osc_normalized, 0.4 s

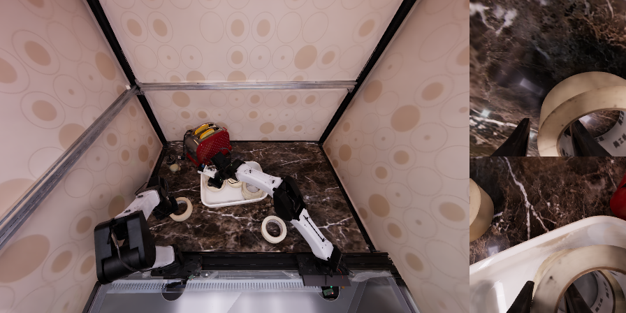R 368 192 73, 14 58 -80, 96 -26 -2, 29. L 218 384 29, 8 6 -100, 55 -84 0, 45. Camera -56 65 797, 64 -1 -77, -1 -100 0

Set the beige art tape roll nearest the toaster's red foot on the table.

[-0.484, -0.076, 0.298, 0.005, -0.003, 0.036, 0.83, 0.009, -0.037, 0.261, -0.016, 0.001, -0.051, 0.00]
